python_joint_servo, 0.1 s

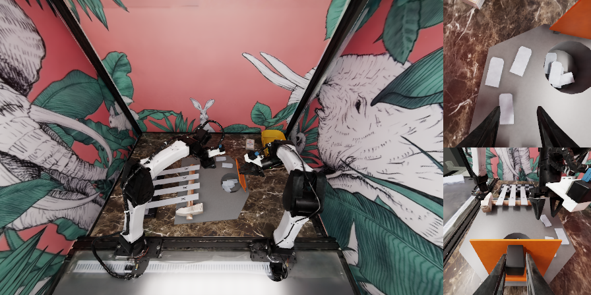R joints -3 110 88 -87 -62 -112, 317 -171 186, -10 89 -45, 99 12 0, 24. L joints -32 123 108 -53 16 35, 400 -7 119, 14 -44 -89, -95 -32 1, 53. Camera -43 -67 796, 64 1 -77, 3 -100 1
right.servo_j([-0.046, 1.914, 1.528, -1.514, -1.084, -1.947])
right.gripper.move(0.024)
left.servo_j([-0.559, 2.140, 1.891, -0.925, 0.277, 0.604])
left.gripper.move(0.053)

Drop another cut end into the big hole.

right.gripper.move(0.010)
left.servo_j([-0.536, 2.287, 2.092, -1.120, 0.182, 0.621])
left.gripper.move(0.054)
